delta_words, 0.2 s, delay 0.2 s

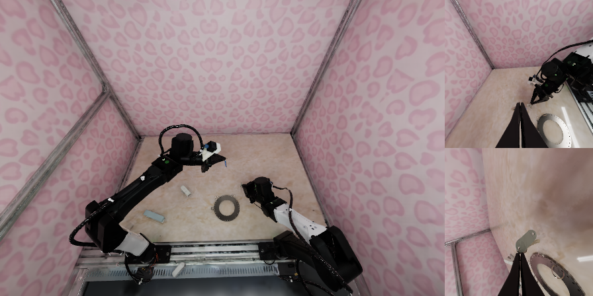R 106 802 392, -44 60 67, 31 80 -51, 2. L -8 567 405, 94 30 19, 14 17 -97, 2. Camera 888, -1 77 63, 100 1 0

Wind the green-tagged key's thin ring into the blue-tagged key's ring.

R left 8 up 37 near 22 tipaway 9 ccw 6 tipright 7 close 2 L left 1 up 7 tipaway 2 cw 1 tipright 5 close 2
